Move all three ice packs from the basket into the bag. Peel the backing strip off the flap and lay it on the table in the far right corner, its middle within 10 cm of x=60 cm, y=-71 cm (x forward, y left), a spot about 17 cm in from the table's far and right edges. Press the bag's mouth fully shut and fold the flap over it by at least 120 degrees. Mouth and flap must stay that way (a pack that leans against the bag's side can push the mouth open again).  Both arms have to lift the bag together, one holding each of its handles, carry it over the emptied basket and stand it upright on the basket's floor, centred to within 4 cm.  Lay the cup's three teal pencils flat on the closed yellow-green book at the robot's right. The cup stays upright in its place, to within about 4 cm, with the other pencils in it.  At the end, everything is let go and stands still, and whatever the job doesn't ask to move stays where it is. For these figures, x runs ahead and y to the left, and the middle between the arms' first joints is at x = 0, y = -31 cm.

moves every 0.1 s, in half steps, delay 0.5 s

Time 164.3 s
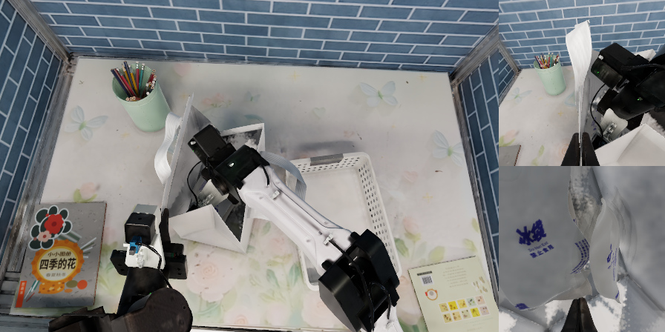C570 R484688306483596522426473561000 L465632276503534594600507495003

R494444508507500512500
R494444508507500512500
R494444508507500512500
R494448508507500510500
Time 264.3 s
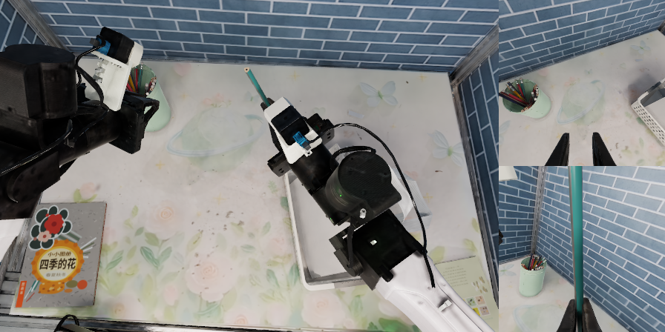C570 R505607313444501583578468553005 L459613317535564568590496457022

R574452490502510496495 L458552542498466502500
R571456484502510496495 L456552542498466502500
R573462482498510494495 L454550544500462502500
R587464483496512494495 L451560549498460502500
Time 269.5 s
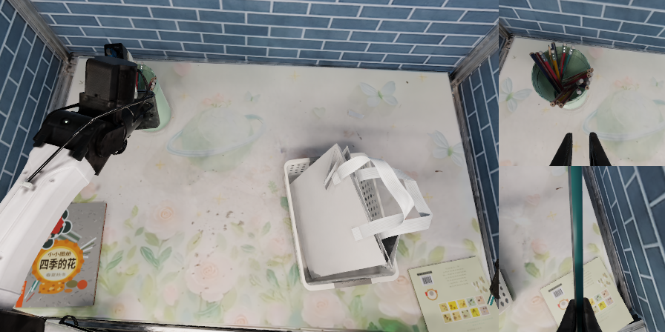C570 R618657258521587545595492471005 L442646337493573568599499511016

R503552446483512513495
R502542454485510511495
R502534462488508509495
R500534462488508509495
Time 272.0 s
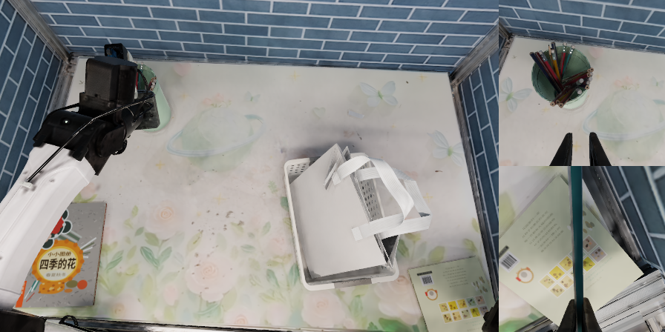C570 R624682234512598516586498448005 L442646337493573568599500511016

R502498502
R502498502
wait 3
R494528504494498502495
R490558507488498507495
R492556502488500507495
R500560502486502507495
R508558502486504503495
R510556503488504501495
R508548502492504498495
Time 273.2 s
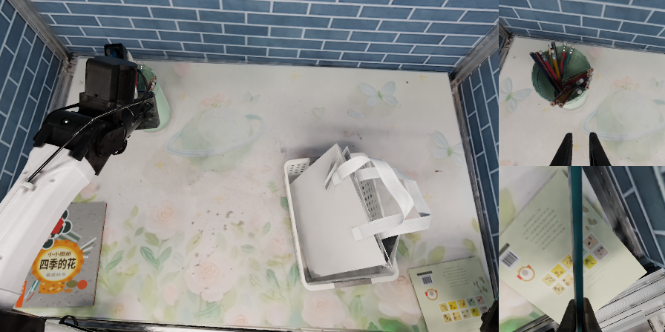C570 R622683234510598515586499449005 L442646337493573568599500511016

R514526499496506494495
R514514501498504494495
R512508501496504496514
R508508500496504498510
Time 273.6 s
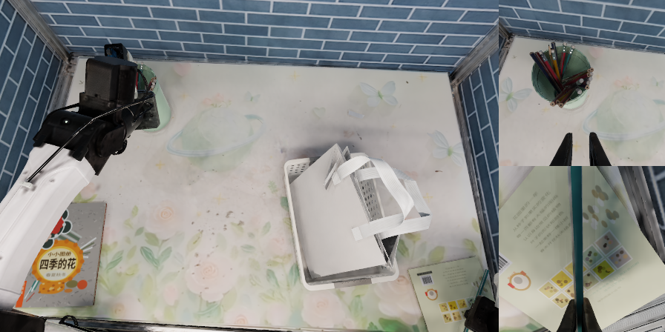C570 R620693234505599510587501451005 L442646337493573568599500511016

R504508498496504500507
R502508498
R502508498
R502504498
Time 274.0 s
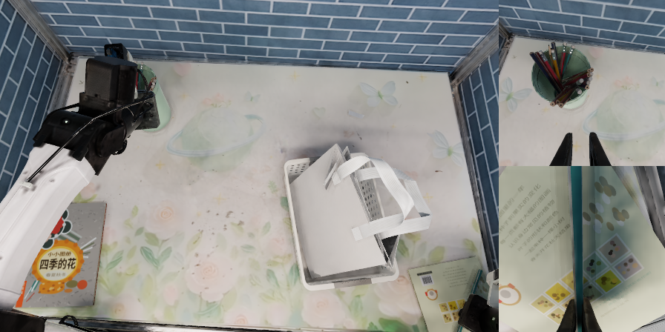C570 R620696234505599509587500450006 L442646337493573568599500511016

hold
R500476498 L479504511498510500500
R500458498 L463506522496518500500
R502452500 L461506524496520502500
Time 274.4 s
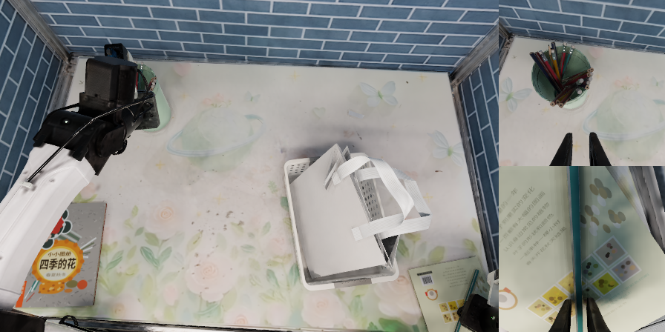C570 R621697234506600508586499449015 L442646337493573568599500511016

R504444502506500494500 L473502523496520502500
R500448500510500493500 L491490523500522500500
R498452498510500493500 L497480520502520498500
R500454502510498495500 L491480519504516500500
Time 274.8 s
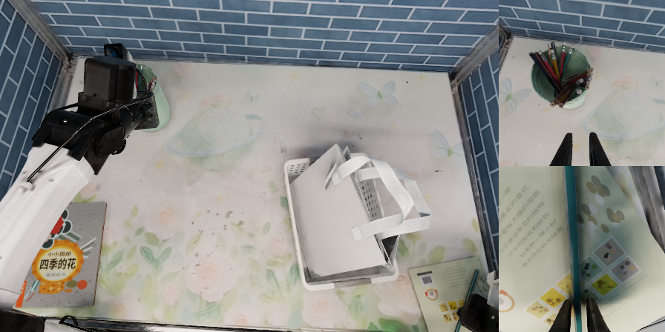C570 R621697234505600507586499449015 L441647337494574567600499510016

R502460506512498495500 L491484517502514500500
R500462506512496497500 L495486514502512500500
R500464506512496495500 L495486514502510500500
R502462508512496495500 L493486514502510500500
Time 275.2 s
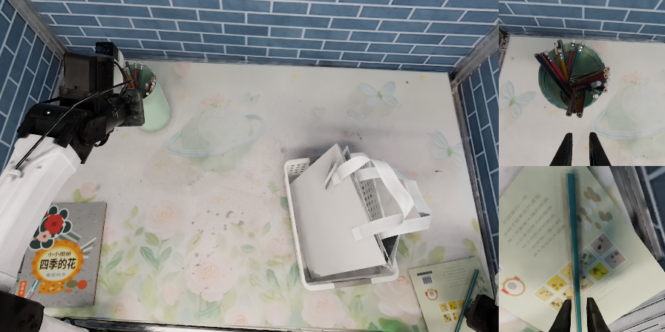C570 R621691234508599508586497448015 L435650340498577564600500503016

R503462510512496495500 L493484514502510500500
R504468508510496495500 L495484512504508500500
R502474508508496496500 L499484510504506500500
R502480508508496498500 L502484508504504500500
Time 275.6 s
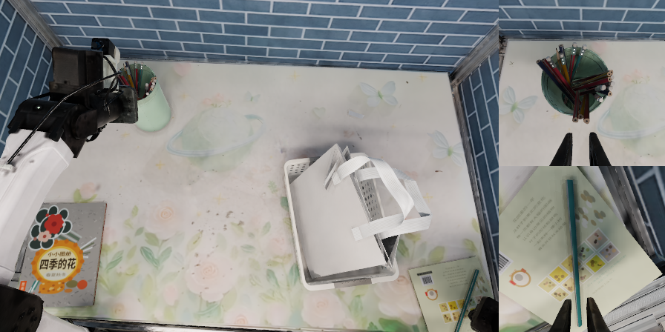C570 R621688233510599510585497447015 L433650341501577563600500498016

R504480508508496498500 L500484508
R504480508508496496500 L500484508
R504480508508496496500 L500486508
R504484508506496496500 L500492506
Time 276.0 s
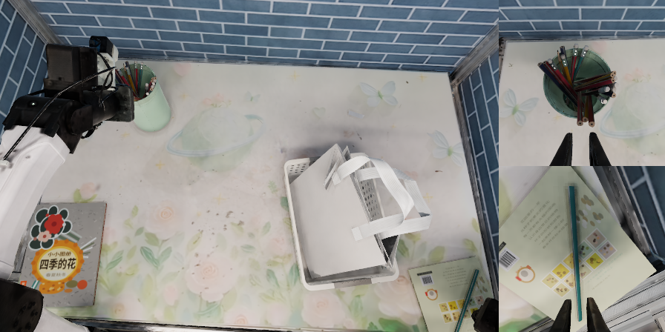C570 R621685234511599513585498447015 L432650342503578563600500495016

R504490506 L498496502
R502496502
hold
hold
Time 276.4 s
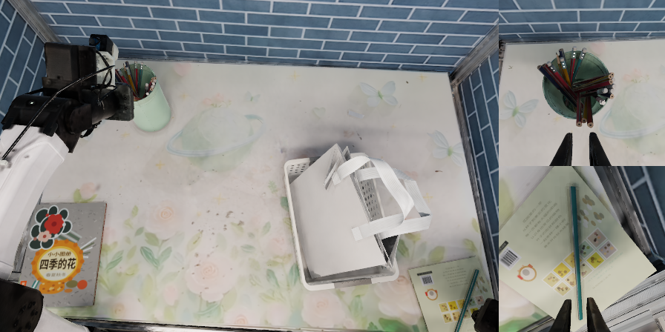C570 R621684234511599514585498448015 L432649342503577564600500494016

hold
hold
R493478518506498496500 L506498504504508504500
R486454535514496491500 L512496505507516510500
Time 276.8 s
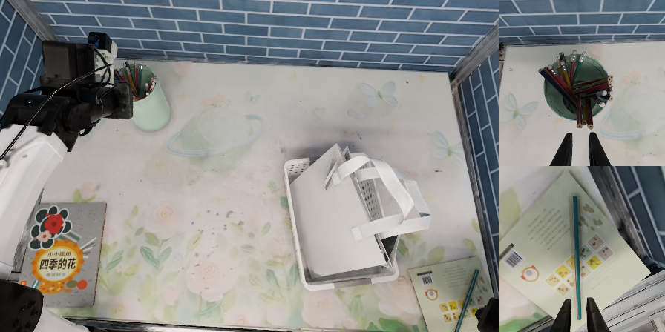C570 R621682235512598516586498449015 L432648343504577564600500494016

R483432549519496489500 L517496509511524513500
R482442543518498491500 L517496509511522511500
R480446541518500495505 L520496507511524511500
R474448541518500497505 L520496507511524513500
R472436548522500493500 L522494507513528515500
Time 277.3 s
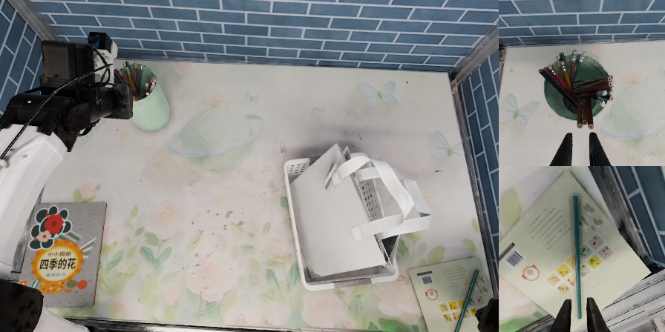C570 R621681235512598517586498450015 L432648343504577564600501492016

R478444539518500493500 L520496505513522513500
R478444537520502495500 L520494505513524513500
R476444537522500497500 L520488507515526513500
R472434546526498495500 L524484509517528515500
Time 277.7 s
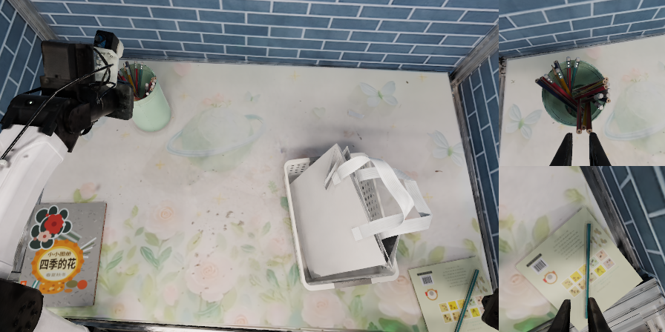C570 R619671242518595527588496453018 L433647344506575566598508483016

R478444537522500495500 L522486507515524511500
R476442539524500497505 L524486505515524511500
R474440539524498497505 L526486507515526513500
R470430546528496497500 L528488507517528515500
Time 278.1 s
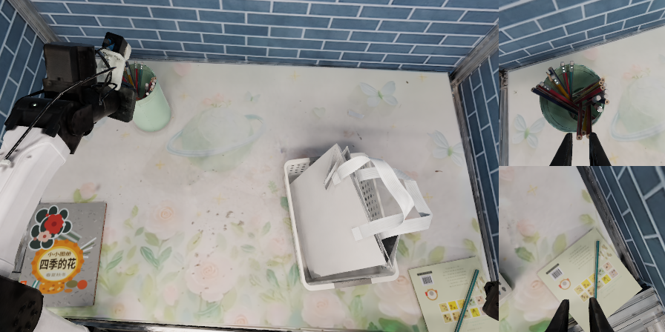C570 R615661249522590536590496456019 L434648345508573568595515473016

R478440537524498497500 L528488505515524511500
R476440535526498497500 L530490504515524511500
R470440540528494499500 L530488506515524511500
R464428546532492496500 L530490508515526511500
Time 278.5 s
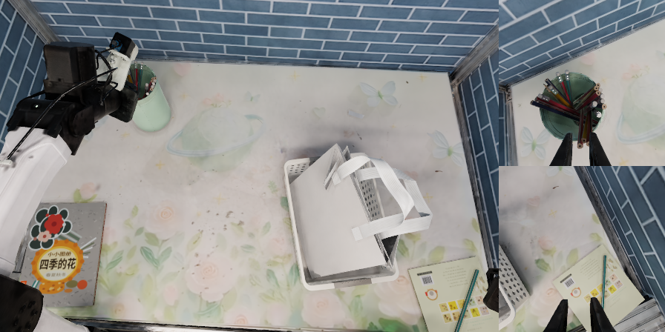C570 R611652255524585547591497459023 L435648347510571570590523464016

R476436539528494497500 L528494505513520509500
R474434541530494496506 L530500506511522509500
R470432544532492498506 L534506508511522509500
R461422552536488498500 L537508512511526511500
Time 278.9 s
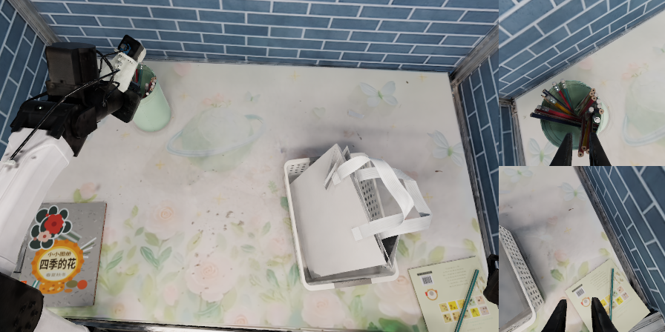C570 R606643260523579557593499463024 L437647348513568572584530456016

R476434541530494498500 L533510510508520508500
R474432541530492498500 L533516512508518508500
R466430544532490500500 L531516512508518508500
R455422548536484500500 L533516516510520507500
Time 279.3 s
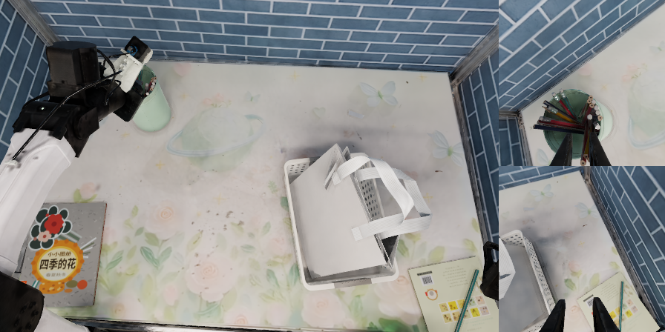C570 R600634265520571567595502469028 L439646349516565574578537450016

R449418549538482502505 L527522513506516506500
R447416549538482504505 L521524511504510504500
R447418549538482504500 L517522509504506500500
R441422549536480504500 L515522509504506500500
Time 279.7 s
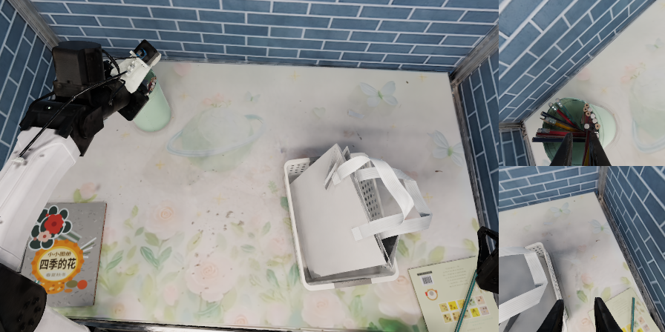C570 R594626270515564576597505477029 L441647351519564574572543445016

R439424549536480506500 L515526509
R437426549534480506500 L514530507
R436430547534482506506 L514526503
R432432548532482508506 L514518501
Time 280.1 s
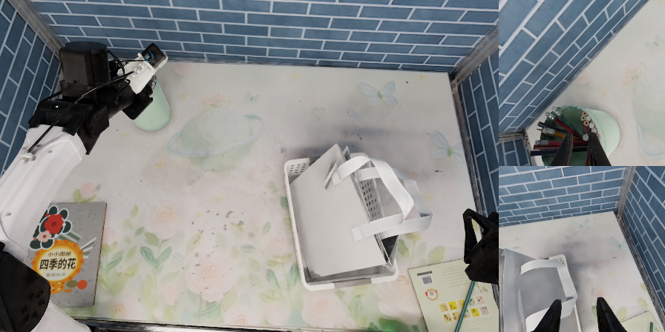C570 R584618275504553584599509490034 L443650353521563575567546442016

R431438550532482508500 L514510499
R458452540524492507500 L514510499
R456456538524492507500 L514510499
R446462539524490507500 L514510497
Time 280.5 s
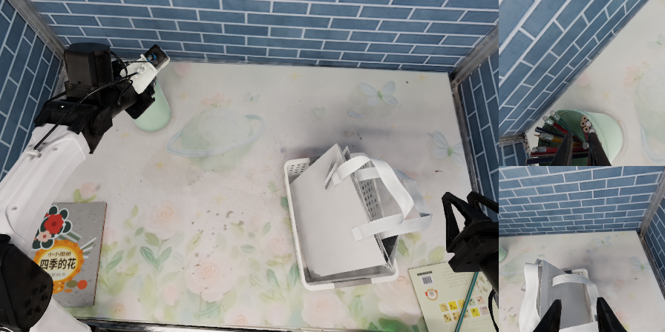C570 R572610280489542590599511507035 L443652355521563575566547442016

R426462540526484507500 L512510497
R446470537522488507500 L510506497
R446480537518492507506 L508502500
R438484535518490507506
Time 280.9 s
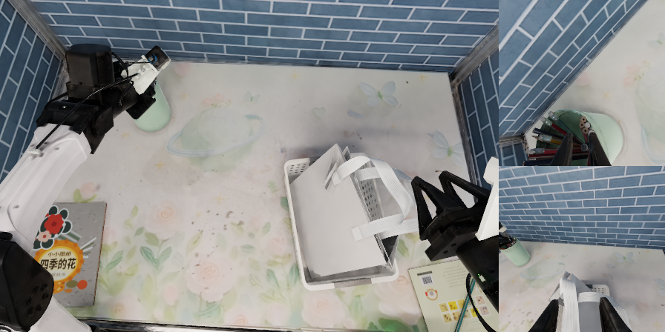C570 R560605284475534591597513522039 L443652355522562575566547442016

R420486534520486507500
R442488531516490507500
R442490531516494507500
R435490529518492507500
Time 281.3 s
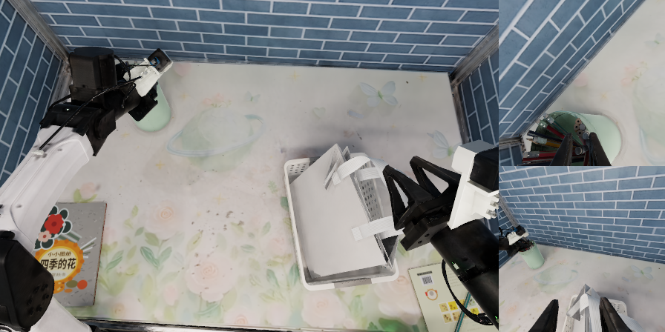C570 R549602288464527589593512534041 L444654355523562575566547441016

R417496526520488507500
R437498525516494507500
R439496525518496507500
R435492523520496507500
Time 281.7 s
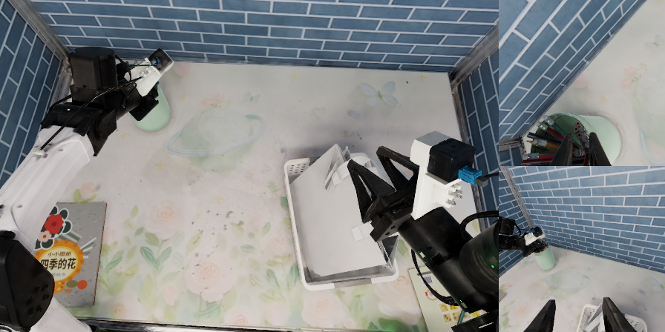C570 R537602290454522586589511544045 L444654355523562575566547441016

R419496522520492507500
R439500521516496505500
R439502519518498505500
R435500515520498507500
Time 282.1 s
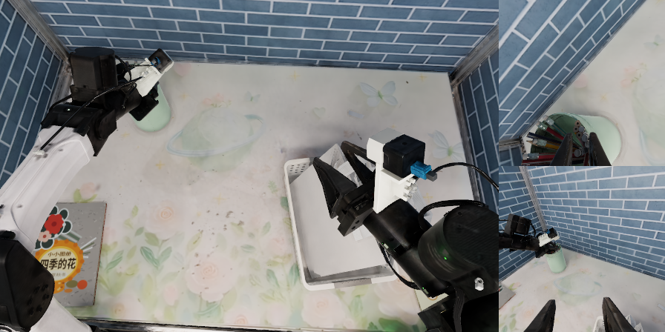C570 R525604292446519582584509553045 L444654355523562575566547441016

R423504512520494507500
R439506515518498507500
R449504515516500507500
R457496512519502509500
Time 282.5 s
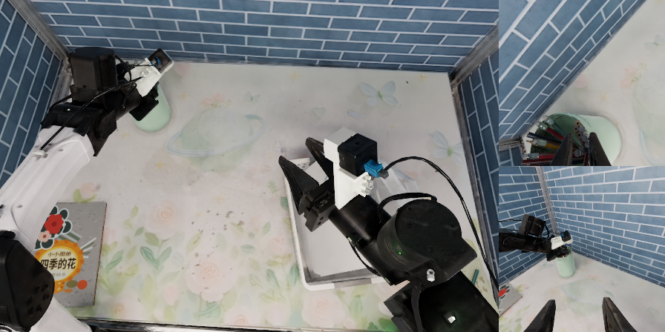C570 R513605293440515579580507560045 L444654355523562575566547441016

R458494508517502509500
R464498510514502507500
R472500509512504507500
R478502509510504505500
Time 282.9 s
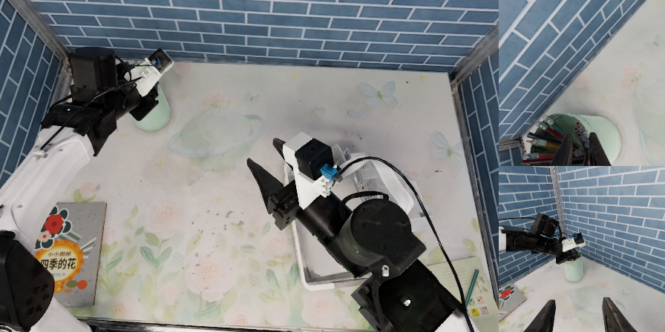C570 R502608293435511575576504565045 L444654355523562575566547441016

R480502509510504505500
R480504509508504506500
R480504507508504506500
R480506507508504506500
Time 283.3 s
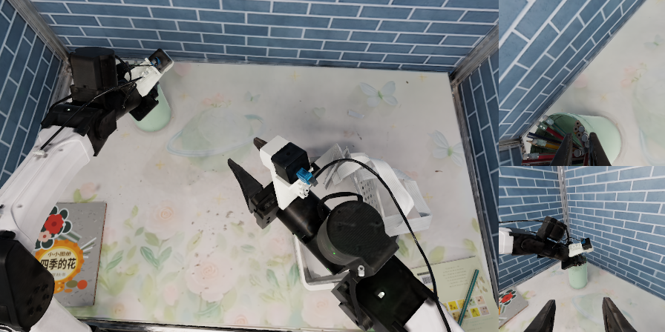C570 R495608293433506574574502567045 L444654355523562575566547441016

R486502507508504506500
R492502508506506506500
R496502508504506506500
R496504506504506506500
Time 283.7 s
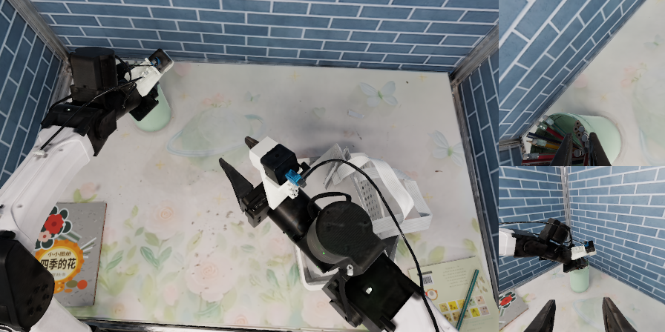C570 R492609294432504573573500568045 L444654355523562575566547441016

R496504506504506504500
R496506506504506504500
R498506506502504504500
R500504504
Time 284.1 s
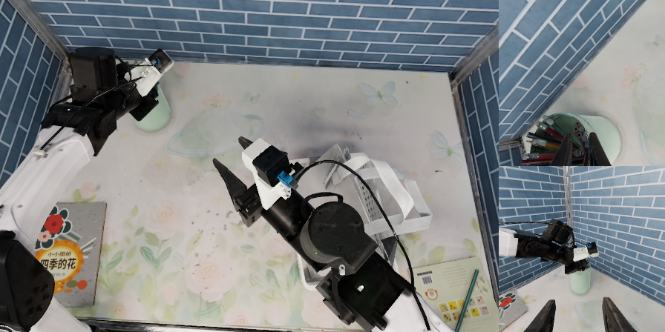C570 R490609294432503573573499568045 L444654355523562575566547441016

R502496502
R500494500
hold
hold
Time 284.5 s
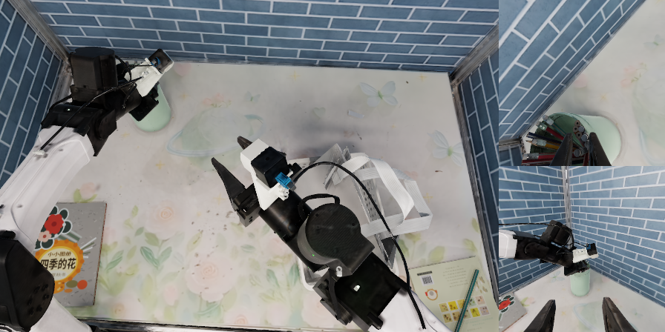C570 R490609294433501574574499567045 L444654355523562575566547441016

hold
hold
L502504502
L506508504
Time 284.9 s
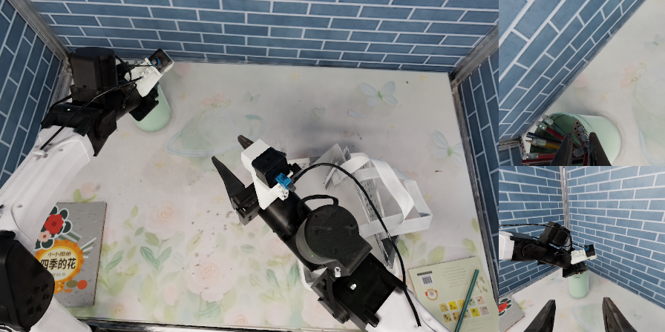C570 R490609295434499575575499566045 L444654355523562575566547441016

L506508506
L506510508
L505508510
L505504512
L505502514
L505496512
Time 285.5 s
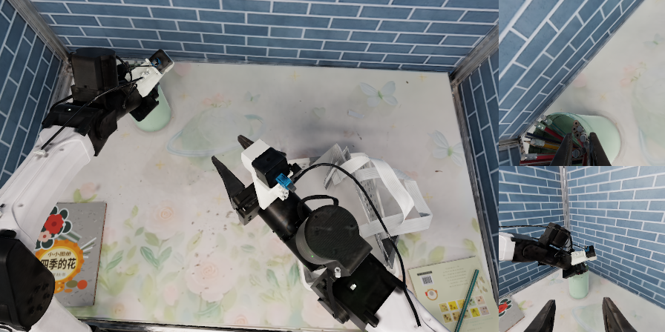C570 R490609295434499575575499566045 L445655355523562575565547441016

L503492510
L502492508
L502492508
L502492508
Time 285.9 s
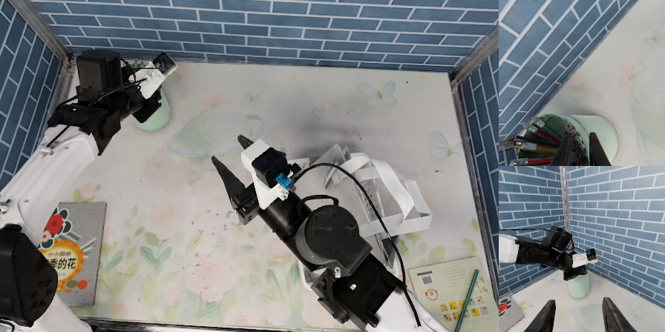C570 R490609294434499575575499566045 L445658355523564573565546440016

L502492508
L500492506
L500492506
L500494504
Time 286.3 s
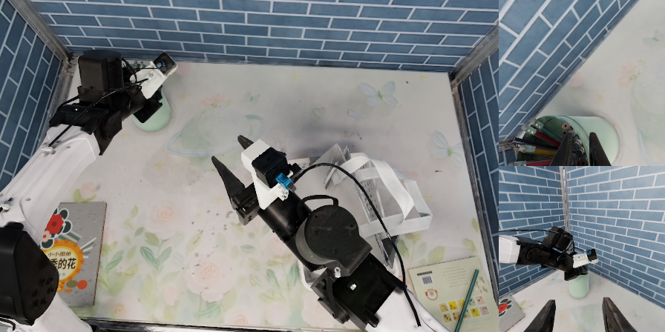C570 R490609294434500575575500566045 L445658356523564574565546440016

L500496502
L500496502
hold
hold
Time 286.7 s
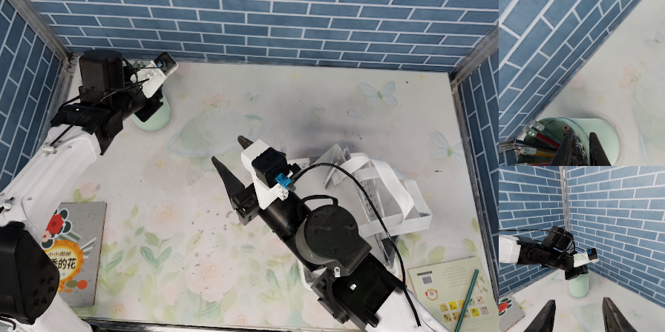C570 R490609294434500575575500566045 L446658356523563575565547441016

hold
hold
hold
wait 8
L496502498
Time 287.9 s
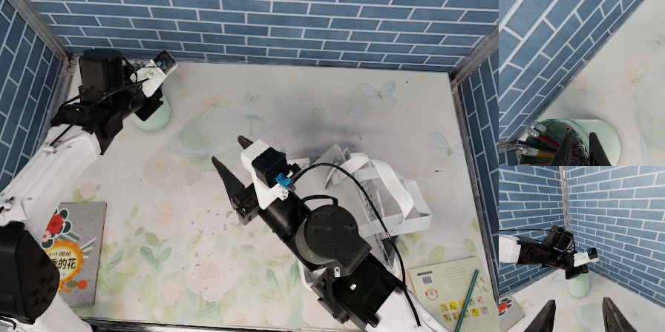C570 R490609294434500575575500566045 L446657357523562575566547441016

L492502498
L492502498
L494504498
L498504498
L498504498
L498504498
L498504498
L498504498
L498504498
L498504498
L498504498
L498504498
L496504498
L496504498
L498504498
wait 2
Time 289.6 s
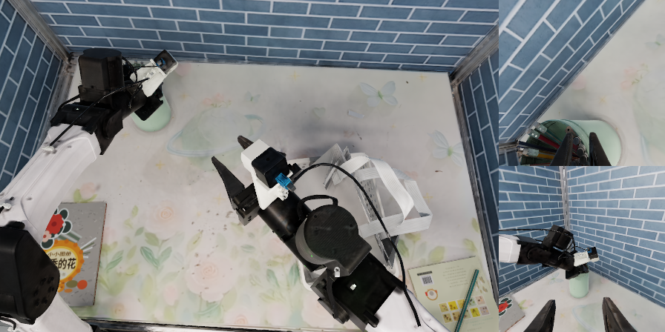C570 R490609294434500575575500566045 L446657357523562575566547441016

hold
hold
L504498500
L506498500
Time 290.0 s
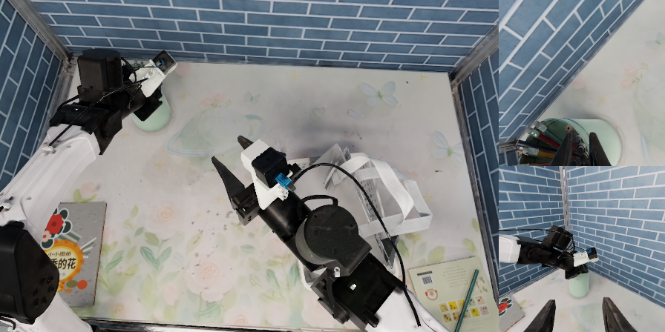C570 R490609294434500575575500566045 L445657357523562575566547441016

L506498500
L506498500
L506498500
L506498498
L504498500
hold
hold
L500496500
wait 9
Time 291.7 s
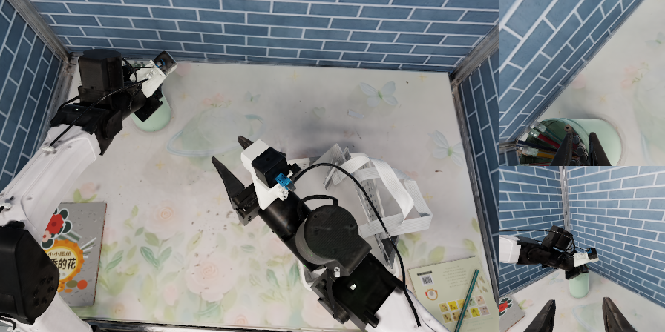C570 R490609294434500575575500566045 L445657357523562575565547441016

hold
L502496502
L502494502
L502494502
L502496502
L502496502
L502496502
L500496502
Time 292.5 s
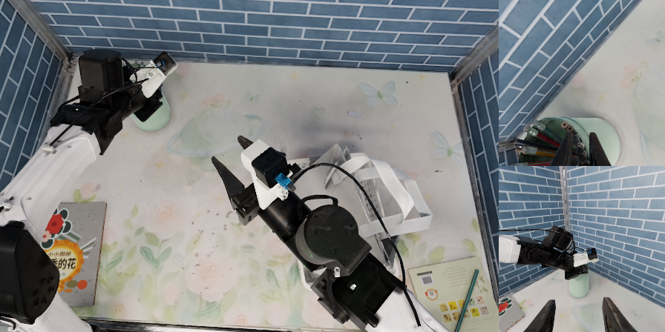C570 R490609294434500575575500566045 L445658356523563575566547441016

L500496502
L500496502
L500496502
L500496502
L500496502
hold
hold
L500498502502500500484
L500498500502500500484
L500500500500500500495
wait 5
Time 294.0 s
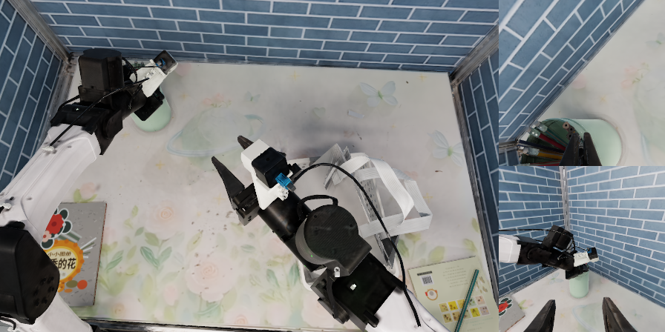C570 R490609294434500575575500566045 L446657357523562575566547441006

hold
L504484494
L508464492
L519434483500500498496
L529408474
L536394464500502496496
L538386458
L526424463
L512464469
L501500478492500498496
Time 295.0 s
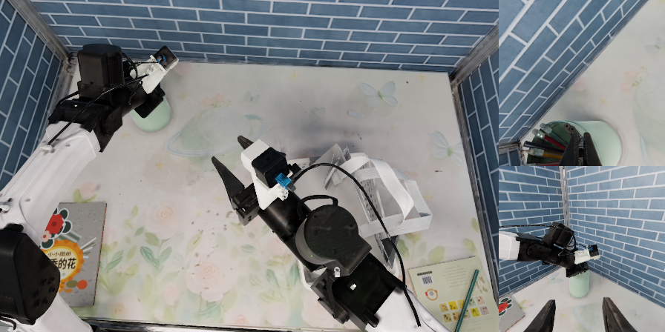C570 R490609294434500575575500566045 L447653357523562575566547441006

L497510484492500500496
L497506486494500500496
L497506488
L499504490
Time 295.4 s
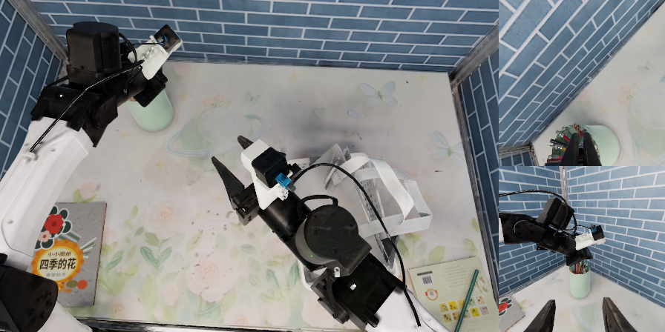C570 R490609294434500575575500566045 L453636354525558577566548442006

L500500492
L500498494
L500496496
hold
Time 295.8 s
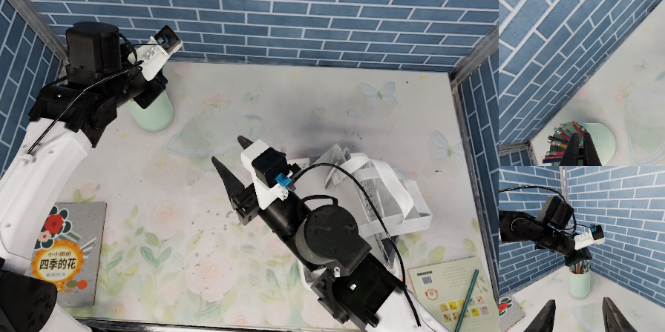C570 R490609294434500575575500566045 L453637353525560576566547441006

hold
L500506500
L500506500
hold
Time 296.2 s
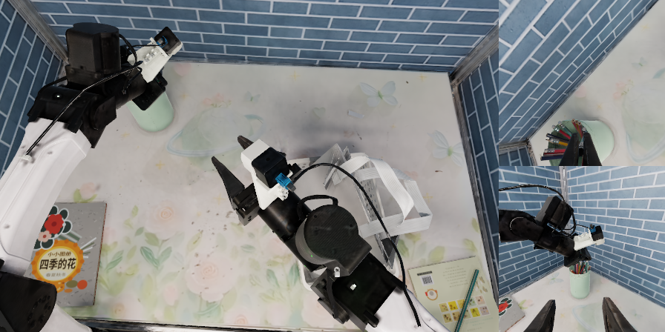C570 R490609294434500575575500566045 L453637352525561575566546441006

hold
hold
hold
L506470492
